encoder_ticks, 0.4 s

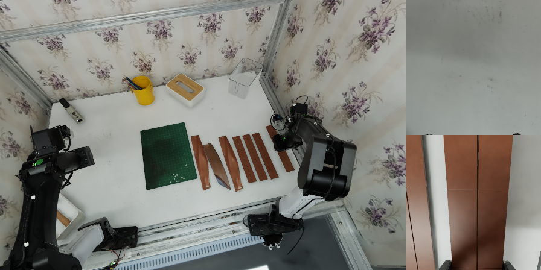R joints -19 96 57 -43 -2 -28, 295 -394 49, 15 0 -99, 16 -99 3, 35. L joints 15 61 52 -50 0 0, 258 374 176, 50 14 -85, 26 -96 0, 56. Camera -96 -36 877, 50 -3 -86, -9 -100 -1
1830,3146,2699,1554,2020,1734,35,2220,2742,2642,1480,2052,2047,56

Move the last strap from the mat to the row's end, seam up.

1855,3171,2643,1623,2025,1765,30,2220,2742,2642,1480,2052,2047,57
